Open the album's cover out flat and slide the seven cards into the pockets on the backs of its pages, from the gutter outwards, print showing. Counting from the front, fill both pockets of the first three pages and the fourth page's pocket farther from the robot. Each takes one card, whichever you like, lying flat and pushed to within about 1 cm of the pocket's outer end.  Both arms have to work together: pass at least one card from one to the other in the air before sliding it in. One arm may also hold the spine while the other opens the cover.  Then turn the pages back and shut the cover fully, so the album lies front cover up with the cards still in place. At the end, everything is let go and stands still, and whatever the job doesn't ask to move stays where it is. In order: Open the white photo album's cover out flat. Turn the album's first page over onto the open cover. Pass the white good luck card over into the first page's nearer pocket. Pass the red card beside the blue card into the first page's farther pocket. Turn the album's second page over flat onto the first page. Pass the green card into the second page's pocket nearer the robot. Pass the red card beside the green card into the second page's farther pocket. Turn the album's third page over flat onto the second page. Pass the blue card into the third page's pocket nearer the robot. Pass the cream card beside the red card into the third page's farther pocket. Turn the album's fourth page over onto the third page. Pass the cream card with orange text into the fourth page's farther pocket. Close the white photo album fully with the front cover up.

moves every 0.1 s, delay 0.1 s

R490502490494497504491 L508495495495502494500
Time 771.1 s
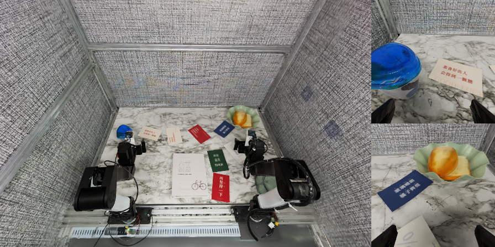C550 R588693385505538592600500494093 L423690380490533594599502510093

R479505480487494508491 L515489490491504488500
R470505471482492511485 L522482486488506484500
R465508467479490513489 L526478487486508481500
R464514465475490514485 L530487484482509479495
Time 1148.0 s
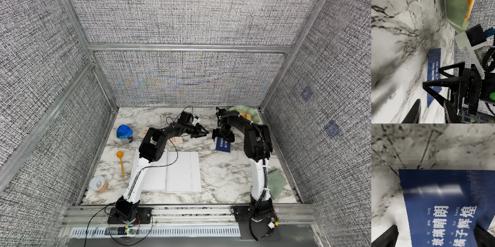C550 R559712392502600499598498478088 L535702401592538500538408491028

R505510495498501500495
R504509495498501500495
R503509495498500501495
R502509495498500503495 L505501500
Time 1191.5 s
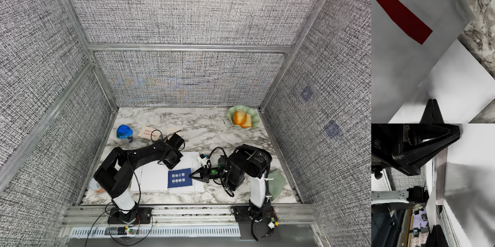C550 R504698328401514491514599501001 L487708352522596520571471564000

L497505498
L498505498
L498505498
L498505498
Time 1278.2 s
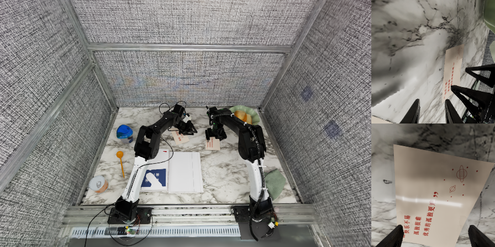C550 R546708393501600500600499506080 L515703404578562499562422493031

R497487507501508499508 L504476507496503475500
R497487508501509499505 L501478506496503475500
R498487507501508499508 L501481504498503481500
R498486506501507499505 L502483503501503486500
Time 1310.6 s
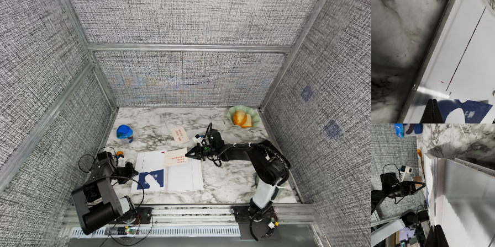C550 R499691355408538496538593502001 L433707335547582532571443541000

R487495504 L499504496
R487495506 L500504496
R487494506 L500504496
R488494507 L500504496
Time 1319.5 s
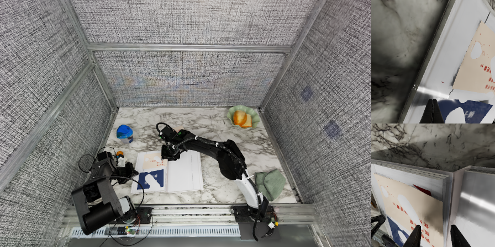C550 R469701354459591499591541503035 L433707335547582532571443541000

R499496502 L500504496
R499495503 L500504496
R498494503 L500504496
R497492503 L499504496
R496491503 L499504496
R496493502 L500504496
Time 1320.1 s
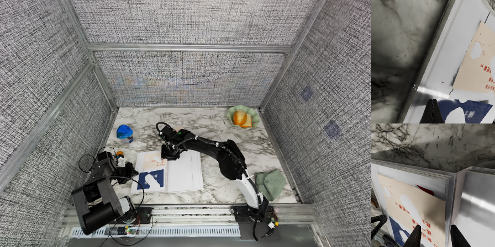C550 R469700355459591499591541503035 L433707335547582532571443541000

R497497501 L500504496
R497500500 L500504496
R497501500 L500504496
R496501500 L500504496
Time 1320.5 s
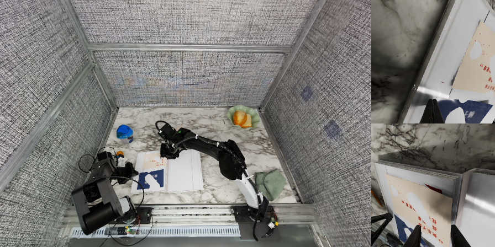C550 R468698355458591500591542503035 L433707335547582532571443541000

R497500499 L500504496
R497500498 L499504496
R501499498499500493500 L500504496
R506499499499500488500 L500504496
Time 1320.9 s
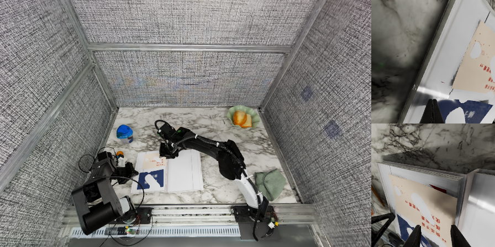C550 R467697355458591500591542503035 L433707335547582532571443541000

R512502499499500484500 L500504496
R520507496498500480500 L499504496
R521511494497500483500 L499504496
R522513494497500483500 L500504496
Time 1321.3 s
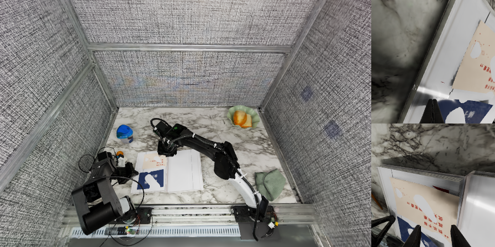C550 R467694357466594501594534502035 L433707335547582532571443541000

R522513493498499484500 L500504496
R517510496499499486500 L500504496
R516510495499499487500 L500504496
R515511495499498486500 L500504496
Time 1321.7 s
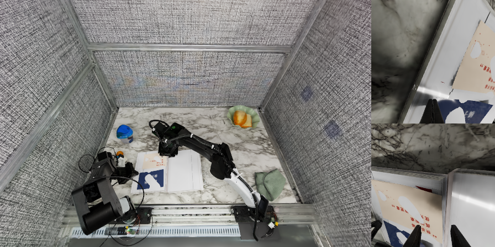C550 R471696356477597501597523501035 L433707335547582532571443541000

R513512495498498488500 L500504496
R512513495498498491500 L499504496
R513512493498498492500 L499504496
R511509494498499494500 L500504496
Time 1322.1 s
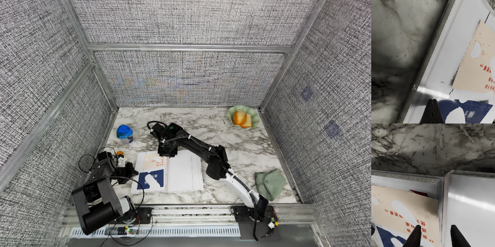C550 R472699356484599500599516501035 L433707335547582532571443541000

R506499497500499497500 L500504496
R505497498 L500504496
R505497498 L500504496
R505496498 L500504496
R505497498 L500504496
R504497499 L499504496
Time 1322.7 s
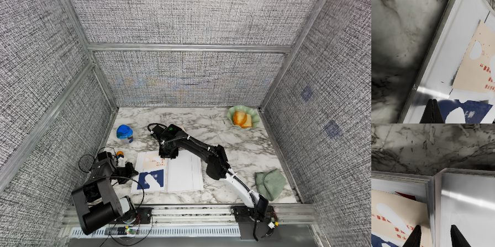C550 R473701356487599499599513501035 L433707335547582532571443541000

R504497499 L499504496
R503497499 L500504496
R503497499 L500504496
R502497499 L500504496
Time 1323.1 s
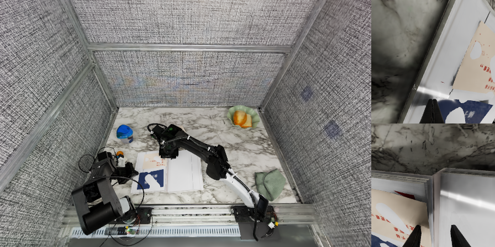C550 R473701356488599500599512502035 L433707335547582532571443541000

R501498499 L500504496
R500498500 L500504496
R499498500 L500504496
R499498500 L499504496
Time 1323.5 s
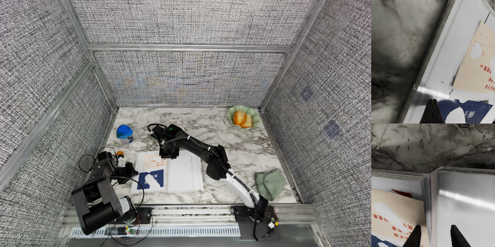C550 R474701355489599499599511502035 L433707335547582532571443541000

R499498501 L499504496
R499498501 L499504496
R498499501 L500504496
R498499501 L500504496
R498499501 L500504496
R499501500 L500504496
R500504500499500500500 L500504496
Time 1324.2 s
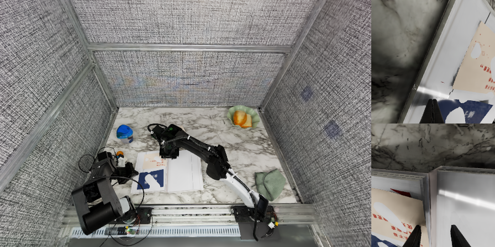C550 R474700355489599499599511502035 L433707335547582532571443541000

R502506499 L500504496
R502508500499500498500 L500504496
R503509499 L500504496
R503510500498500497500 L499504496
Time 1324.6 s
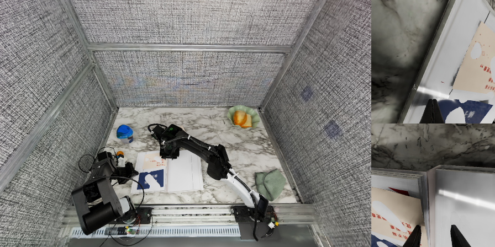C550 R475700355489599499599511502035 L433707335547582532571443541000

R503510500498500497500 L499504496
R503510500 L500504496
R502514500498500497500 L500504496
R502516500498500497500 L500504496
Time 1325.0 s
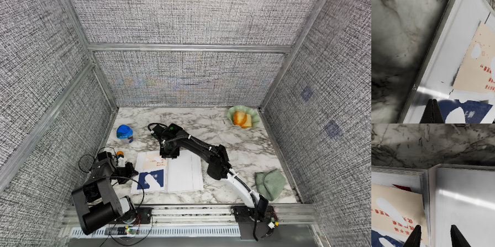C550 R475699355489599499599511503035 L433707335547582532571443541000

R501516501498500497500 L499504496
R501516501 L500504496
R501515501 L500504496
R502514500 L500504496497500501500
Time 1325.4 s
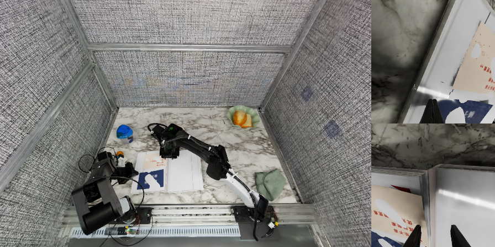C550 R475700355490599499599510503035 L433707335547582532571443541000

R502508500 L499504496
R502509499 L499504496
R502508499 L499504496497499501500
R502508499 L499504496
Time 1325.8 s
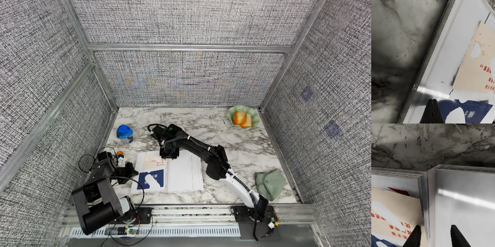C550 R475700355490599499599510503035 L433707335547582532571443541000

R502508499 L499504496497499501500
R502508499 L499504496497499501500
R502507499 L499504496
R502507499 L499504496497499501500
R501507498 L499504496
R501507498 L499504496
R502507499 L499504496
R502507499 L499504496497499501500
R502507499 L499504496497499501500
R502507499 L499504496
R503507499 L499504496
R503507499 L499504496497499501500
R502507498 L499504496497499501500
R502507498 L499504496
R499507498500500500500 L499504496
R497507499 L499504496497499501500
R496508499500500500500 L499504496
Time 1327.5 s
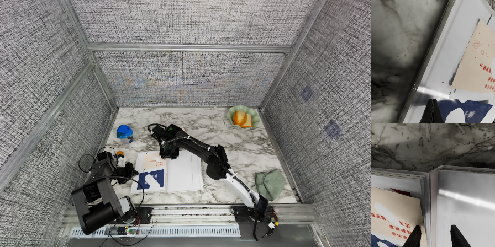C550 R474701355489599499599511503035 L433707335547582532571443541000

R496508499500499500500 L499504496
R494508499 L499504496
R494509498501499500500 L499504496
R493509498501499501500 L499504496
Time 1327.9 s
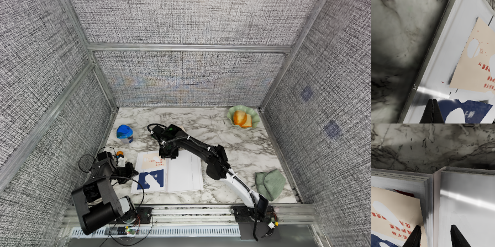C550 R473701355487599499599513503035 L433707335547582532571443541000

R495508497 L499504496
R497508496 L499504496
R498507496500499498500 L499504496
R499507496 L499504496497499501500
